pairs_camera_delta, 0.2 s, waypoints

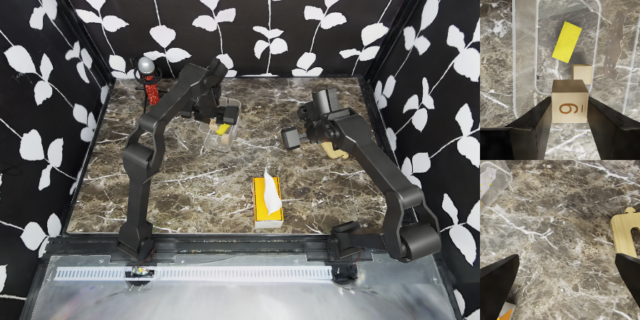R 200 -84 821, -16 -7 98, 95 -27 14, 86. L -92 -128 911, 8 36 93, 97 17 -15, 25. Camera 859, -1 -49 -87

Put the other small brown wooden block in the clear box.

R: position x=+0 y=+0 z=+0 rotation rx=+0.0 ry=+0.1 rz=+0.0 grip=-1 | L: position x=+0 y=+5 z=+9 rotation rx=-1.1 ry=-0.6 rz=+0.0 grip=-25
